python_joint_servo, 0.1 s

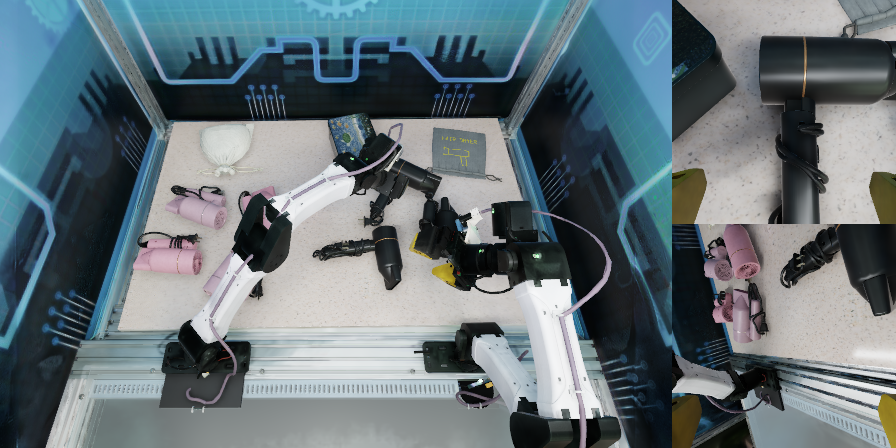R joints 1 46 54 -73 -45 32, 149 -182 234, 29 71 -64, -21 -60 -77, 92. L joints -46 141 127 -38 -8 -13, 453 -128 104, 53 -34 -78, -52 -86 3, 89. Camera -172 -1 943, 50 0 -87, 0 -100 0
right.servo_j([0.019, 0.798, 0.951, -1.272, -0.789, 0.566])
right.gripper.move(0.092)
left.servo_j([-0.796, 2.453, 2.222, -0.660, -0.133, -0.229])
left.gripper.move(0.089)

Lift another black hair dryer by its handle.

right.gripper.move(0.093)
left.servo_j([-0.810, 2.481, 2.246, -0.673, -0.182, -0.238])
left.gripper.move(0.090)
